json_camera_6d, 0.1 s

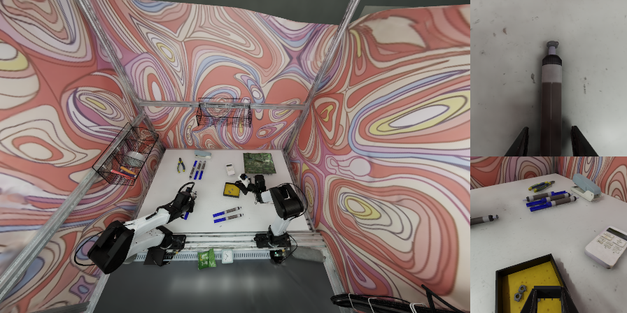R 13 191 935, -85 -13 51, 47 -64 61, 24. L -303 320 908, 5 14 99, 99 13 -7, 39. Camera 921, 3 -66 -75
{"right": {"position": [0.013, 0.191, 0.935], "rotation": [-0.247, -0.757, -0.604, 0.469, -0.639, 0.610], "gripper": 0.024}, "left": {"position": [-0.303, 0.320, 0.908], "rotation": [0.141, -0.982, 0.128, 0.989, 0.133, -0.070], "gripper": 0.039}}

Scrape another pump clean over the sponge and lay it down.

{"right": {"position": [0.013, 0.191, 0.935], "rotation": [-0.247, -0.757, -0.605, 0.468, -0.640, 0.609], "gripper": 0.000}, "left": {"position": [-0.299, 0.317, 0.909], "rotation": [0.154, -0.981, 0.118, 0.986, 0.144, -0.083], "gripper": 0.040}}
